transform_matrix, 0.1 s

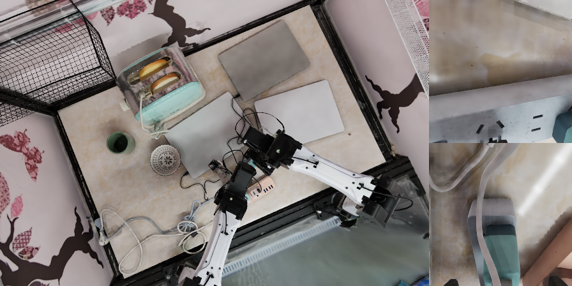R 266 -64 88, -12 20 -97, -89 -46 1, 63. L 233 13 49, 12 -27 -96, 43 -86 29, 0. Camera 327 70 959, 7 -3 -100, -39 -92 0
right matrix: 0.444 -0.888 -0.115 0.266 -0.866 -0.459 0.197 -0.064 -0.228 0.012 -0.974 0.088; gripper: 0.063
left matrix: 0.897 0.426 0.118 0.233 0.442 -0.855 -0.271 0.013 -0.015 0.295 -0.955 0.049; gripper: 0.000

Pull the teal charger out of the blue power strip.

right matrix: 0.441 -0.891 -0.108 0.265 -0.869 -0.454 0.197 -0.062 -0.224 0.007 -0.974 0.071; gripper: 0.062
left matrix: 0.893 0.432 0.122 0.232 0.449 -0.855 -0.259 0.015 -0.008 0.287 -0.958 0.034
